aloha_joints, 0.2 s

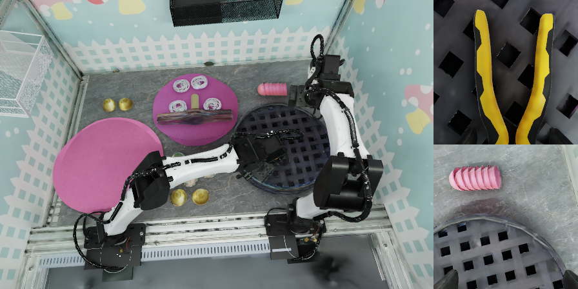R joints -10 85 75 -47 -1 -1, 376 -371 199, 55 -9 -83, -16 -99 0, 93. L joints -73 133 117 -52 -9 -20, 191 -202 78, 26 -30 -92, -76 -65 -1, 63. Camera -139 -50 899, 46 -1 -89, -6 -100 -2
[-1.274, 2.313, 2.036, -0.906, -0.162, -0.358, 0.68, -0.169, 1.475, 1.313, -0.816, -0.020, -0.022, 1.00]

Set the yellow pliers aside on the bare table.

[-1.271, 2.315, 2.016, -0.893, -0.156, -0.357, 0.40, -0.169, 1.475, 1.313, -0.816, -0.020, -0.022, 1.00]
